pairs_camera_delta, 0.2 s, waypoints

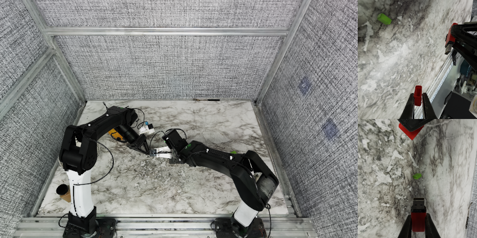R -35 152 893, -29 11 95, -2 -99 11, 16. L -151 158 885, 61 72 31, 60 -17 -78, 8. Camera 893, 0 -64 -77

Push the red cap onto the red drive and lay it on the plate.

R: position x=-20 y=-12 z=+6 rotation rx=+5.4 ry=-9.1 rz=-12.0 grip=-16 | L: grip=-8
